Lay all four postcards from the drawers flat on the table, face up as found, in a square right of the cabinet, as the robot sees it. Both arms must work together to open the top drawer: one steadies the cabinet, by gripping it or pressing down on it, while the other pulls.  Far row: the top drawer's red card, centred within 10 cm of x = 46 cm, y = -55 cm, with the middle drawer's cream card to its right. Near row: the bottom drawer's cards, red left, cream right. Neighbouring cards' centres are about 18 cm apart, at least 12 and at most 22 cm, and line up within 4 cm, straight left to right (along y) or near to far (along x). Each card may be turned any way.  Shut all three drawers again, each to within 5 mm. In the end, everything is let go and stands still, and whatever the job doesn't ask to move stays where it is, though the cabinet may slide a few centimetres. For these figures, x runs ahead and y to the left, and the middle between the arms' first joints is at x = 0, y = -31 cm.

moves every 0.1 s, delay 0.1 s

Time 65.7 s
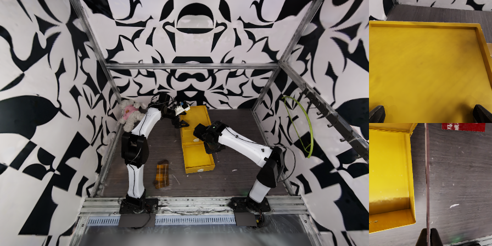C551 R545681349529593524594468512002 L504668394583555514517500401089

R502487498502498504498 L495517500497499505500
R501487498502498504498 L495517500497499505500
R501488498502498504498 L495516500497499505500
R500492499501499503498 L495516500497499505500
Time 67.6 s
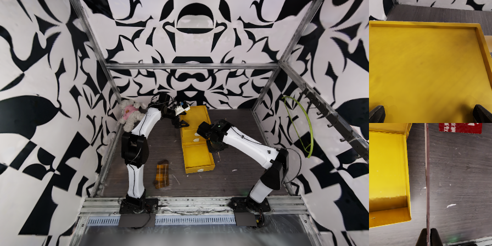C551 R549679349527593524594469512002 L504668394583555514517500401089

R583503505503501487498 L495516500497499505500
R586509507504500486498 L495517500497499505500
R583521508504499483498 L495517500497499505500
R579528512504499480498 L495516500497499505500
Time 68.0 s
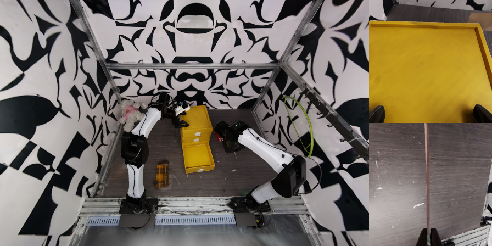C551 R575682349539590520591459506002 L504668394583555514517500401089

R575534514504498479498 L495517500497499505500
R574536516505498479498 L495516500497499505500
R571534518506498480498 L495516500497499505500
R567531520508498480498 L495517500497499505500
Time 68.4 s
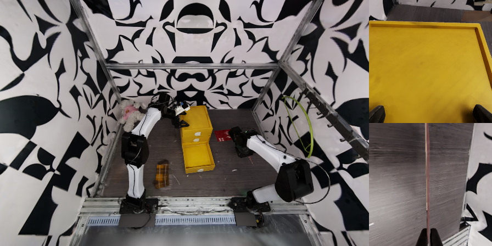C551 R601696349556582515582443505002 L504668394583555514517500401089

R550524521509497484498 L495517500497499505500
R535521520508496486498 L495517500497499505500
R517519518507496489498 L495516500497499505500
R508520513506497492498 L495517499497499505500
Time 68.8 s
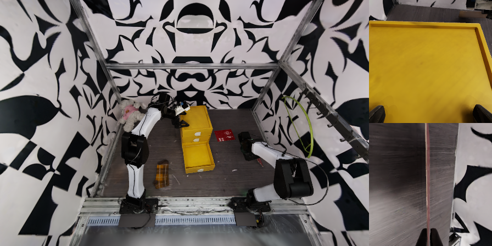C551 R616706351566573516574432503002 L504668394583555514517500401089

R503519507507495500526 L495517500497499505500
R500518502508493507526 L495517500497499505500
R494522500513488515521 L495517500497499505500
R487519507521485520500 L495516500497499505500
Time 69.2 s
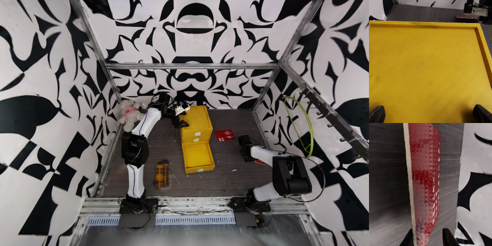C551 R618713352566572521573432504027 L504668394583555514517500401089

R480517511523485521500 L495516500497499505500
R475513516521486520500 L495517500497499505500
R470505519518489517506 L495517500497499505500
R468499517515492514506 L495517500497499505500
